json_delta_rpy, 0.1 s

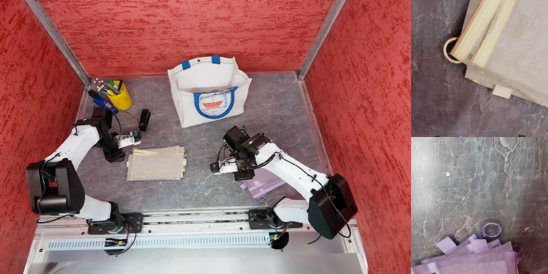R 170 -168 102, 3 10 -99, 99 13 4, 60. L 269 311 82, 6 -2 -100, -92 -40 -5, 56. Camera -115 -40 934, 47 -1 -88, -3 -100 -1

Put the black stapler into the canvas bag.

{"right": {"position": {"x": 8.0, "y": -1.9, "z": 10.2}, "rotation": {"roll": 2.9, "pitch": -0.4, "yaw": -5.3}}, "left": {"position": {"x": 15.3, "y": -5.8, "z": 2.8}, "rotation": {"roll": -1.9, "pitch": -1.7, "yaw": 6.2}}}
